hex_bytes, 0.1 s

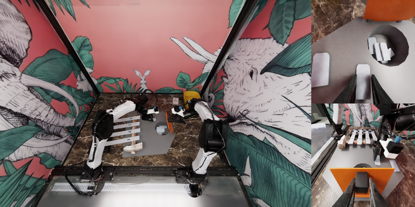R 116 610 356, -89 45 -7, -8 0 100, 24. L -24 721 427, 59 80 -12, -1 -13 -99, 29. Camera 796, 1 77 64, 100 -1 0

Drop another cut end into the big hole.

800800800800800800E337F18B27FD82380F7CCFFF
